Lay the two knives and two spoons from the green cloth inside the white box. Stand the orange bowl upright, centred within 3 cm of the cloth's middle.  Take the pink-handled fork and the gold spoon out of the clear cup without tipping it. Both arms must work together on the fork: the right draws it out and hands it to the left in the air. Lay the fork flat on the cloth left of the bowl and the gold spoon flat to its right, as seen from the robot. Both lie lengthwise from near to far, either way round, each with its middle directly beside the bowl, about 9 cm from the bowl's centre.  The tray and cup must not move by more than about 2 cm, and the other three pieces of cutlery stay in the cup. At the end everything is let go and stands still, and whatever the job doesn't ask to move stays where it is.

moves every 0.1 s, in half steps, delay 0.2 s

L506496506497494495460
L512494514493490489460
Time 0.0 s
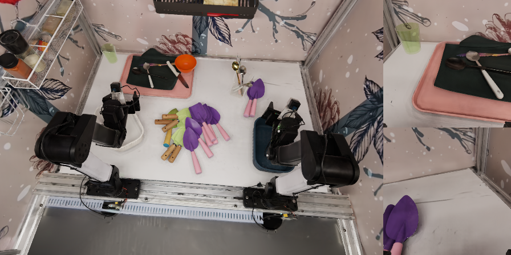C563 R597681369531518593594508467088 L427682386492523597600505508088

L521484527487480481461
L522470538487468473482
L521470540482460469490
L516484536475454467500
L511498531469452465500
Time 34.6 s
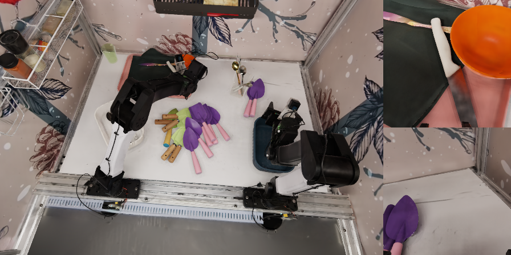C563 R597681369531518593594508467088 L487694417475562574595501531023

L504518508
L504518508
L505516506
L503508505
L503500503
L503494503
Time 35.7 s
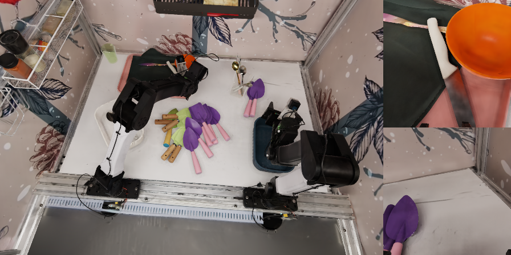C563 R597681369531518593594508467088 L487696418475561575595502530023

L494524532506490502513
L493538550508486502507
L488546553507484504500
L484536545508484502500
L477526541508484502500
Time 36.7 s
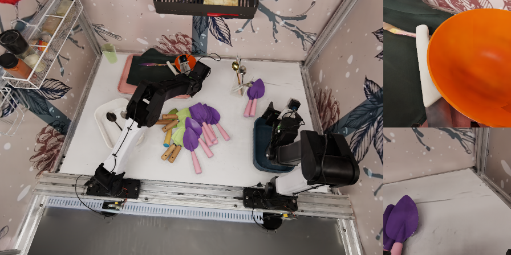C563 R597681369531518593594508467088 L488705430466555577592503539036

L484516518
L483512516
L483512516
L485516514
L485516514
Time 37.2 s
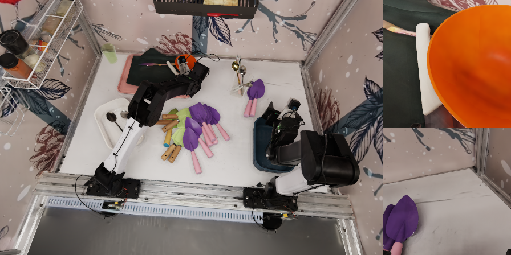C563 R597681369531518593594508467088 L487707431465554577592502540036

L488514511
L487510508
L489506507
L490504505
L490506505
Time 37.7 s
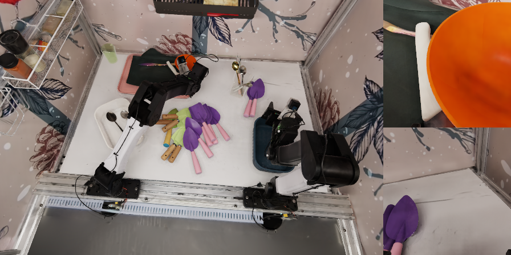C563 R597681369531518593594508467088 L486708433465554577592503540036

L489506507
L490506505
L495506503
L500504500
L504504499
L504504499
L504502499
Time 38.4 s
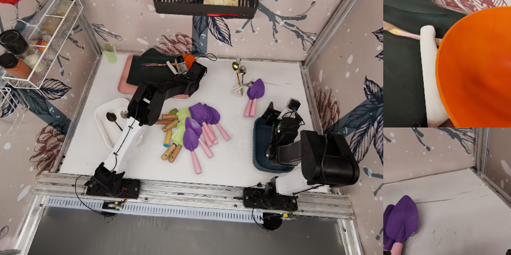C563 R597681369531518593594508467088 L484709433464554576591503541036

L504502499
L504500499
L504500499
L504498499
hold
hold
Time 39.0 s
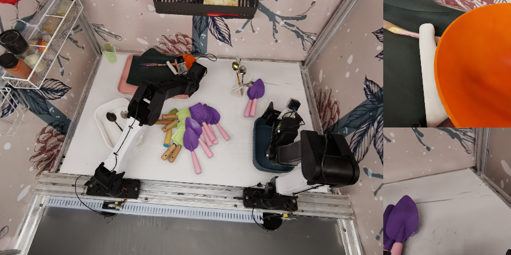C563 R597681369531518593594508467088 L485709433464554576591503541036

L499504502
L497508503
L499506504
L497506501
L497504501
L496504501
L496504501
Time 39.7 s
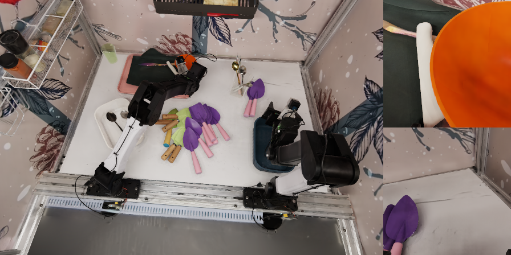C563 R597681369531518593594508467088 L485710434465554576592502540036

L496504501
L496504501
L496504499
L496504499
L496504499
L496504499
L496504499
L496504499
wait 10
L499504497
hold
L499502497497498501464
L499502497497498501464
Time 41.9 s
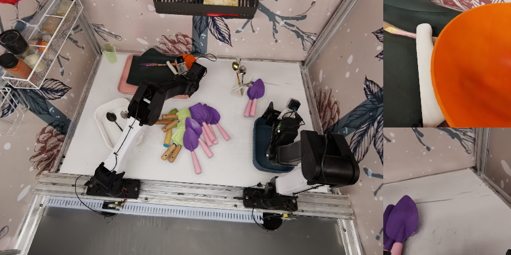C563 R597681369531518593594508467088 L485710434465554577591501540036

L499502497497500501477
L499502497497500501477
L499502497497500501477
hold
hold
hold
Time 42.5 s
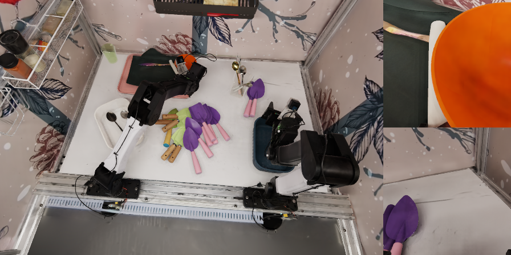C563 R597681369531518593594508467088 L485710434465554576591502540024

hold
L490488491
L479474481
L461458469
L446438464
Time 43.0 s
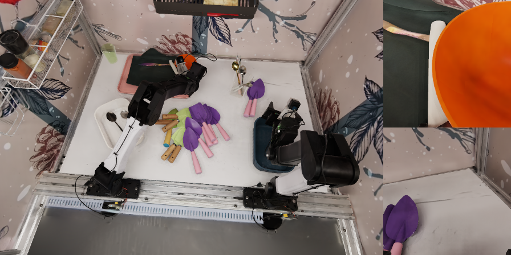C563 R597681369531518593594508467088 L484710433465554576591502541024

L453394469
L468350475508500494490
L494354492513502492490
L493338477518502489490
L479346454516504488490
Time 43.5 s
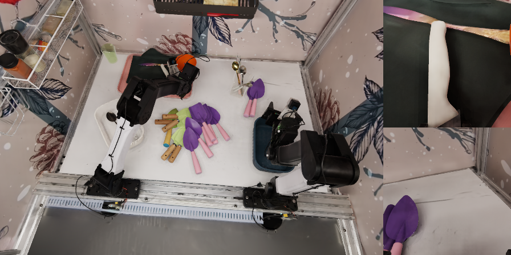C563 R597681369531518593594508467088 L474701425461558571590510542024

L465376432511504491490
L464394434512504489490
L465416439514502488490
L477436459514502488490
L476442461517502486490
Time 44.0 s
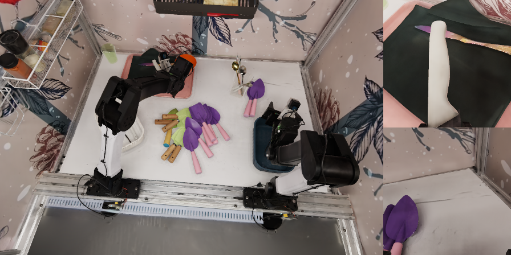C563 R597681369531518593594508467088 L465687411461560570591510541024

L474440463517502484490
L464438449517502484490
L474432469522500484490
L476434469522500484490
L475442465522502484490
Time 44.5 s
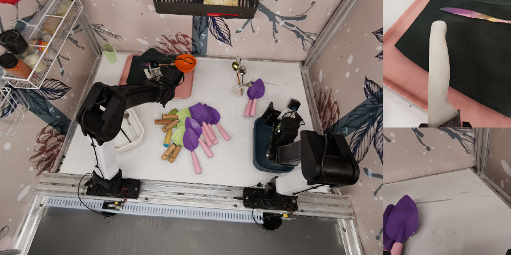C563 R597681369531518593594508467088 L456687398461563568591513540024

L464448449517502484490
L473446464519502485490
L476444469519502485490
L474450463519502485490
L464456447517502486490
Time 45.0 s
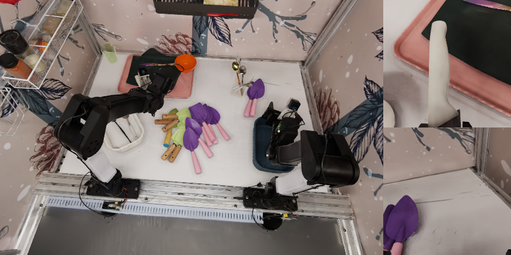C563 R597681369531518593594508467088 L449685387462563568591510541024

L474454463516502488490
L473456464516502488490
L471462459514502490490
L460470441511502491490
L471466458513504492490
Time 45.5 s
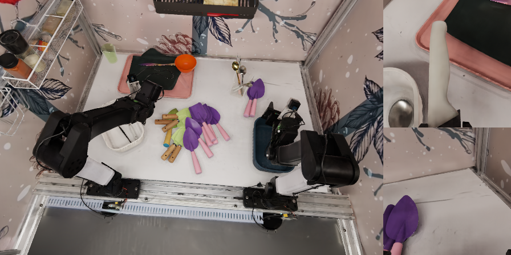C563 R597681369531518593594508467088 L440684376464564567591508541024

L471468458513504492490
L468474454511504491490
L458478441509504492490
L469476457511504493490
L475492461509504492490
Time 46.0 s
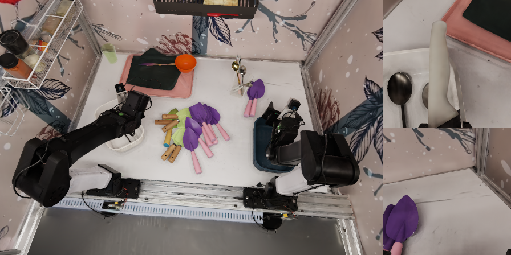C563 R597681369531518593594508467088 L431683363465565567591506542024

L475512459508504494490
L473520460508504494490
L484534476511504493490
L498538499513504493490
L508530513515506492490
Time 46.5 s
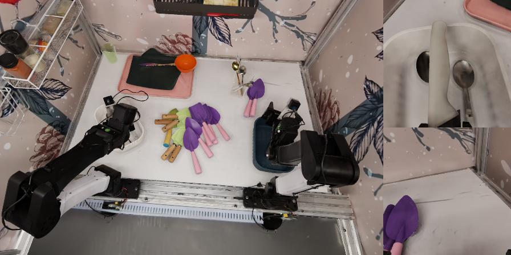C563 R597681369531518593594508467088 L424688352465568565590507542024

L513518525519504491490
L516504534526504489490
L516504534526504489490
L515498532526504489490
L516492530524502491490
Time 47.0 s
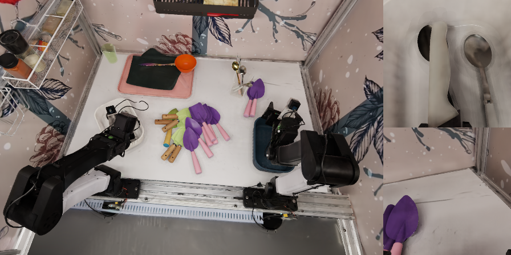C563 R597681369531518593594508467088 L423700350465570562591510541024

L515488532524502491490
L516488530524502491490
L514484528524502491490
L514484528524502491490
L514484528524502491490
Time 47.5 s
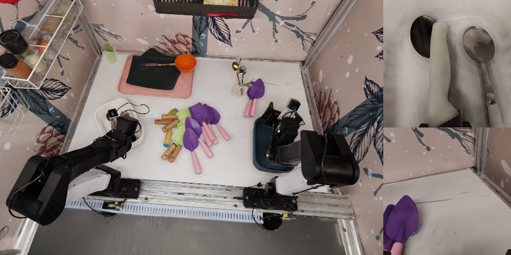C563 R597681369531518593594508467088 L423704350465570563591509541024

L513488525521502492490
L511486520519502493490
L509484518516502495490
L510482516516502495490
L510482516516502495490
